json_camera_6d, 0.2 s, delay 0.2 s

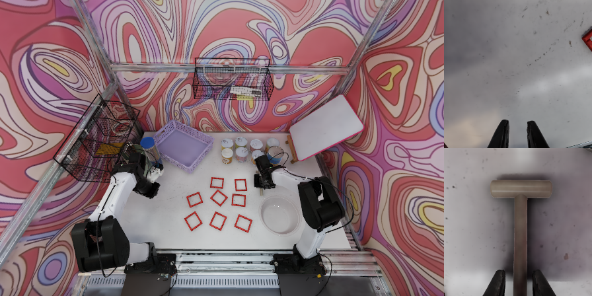R 210 191 973, 2 34 94, 100 5 -4, 23. L -312 203 828, 6 50 86, 93 28 -23, 19. Camera 896, 1 -63 -78
{"right": {"position": [0.210, 0.191, 0.973], "rotation": [0.065, -0.939, 0.338, 0.998, 0.054, -0.040], "gripper": 0.023}, "left": {"position": [-0.312, 0.203, 0.828], "rotation": [0.357, -0.816, 0.454, 0.933, 0.282, -0.225], "gripper": 0.019}}

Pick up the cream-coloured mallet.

{"right": {"position": [0.211, 0.194, 0.976], "rotation": [0.064, -0.935, 0.350, 0.998, 0.051, -0.044], "gripper": 0.000}, "left": {"position": [-0.312, 0.203, 0.828], "rotation": [0.357, -0.816, 0.455, 0.932, 0.283, -0.224], "gripper": 0.019}}
